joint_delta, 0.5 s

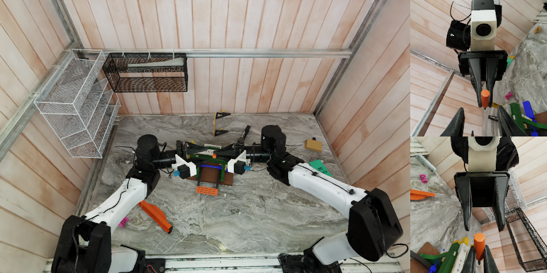R joints 30 86 58 15 -53 -69, 295 19 278, 11 99 -13, 54 5 84, 10. L joints -17 76 45 29 66 60, 284 60 291, 13 -99 -1, -52 -6 -85, 39. Camera -123 71 887, 63 -2 -78, -2 -100 0

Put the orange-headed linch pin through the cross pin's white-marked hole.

R500500499500500500490 L503500496487507503499
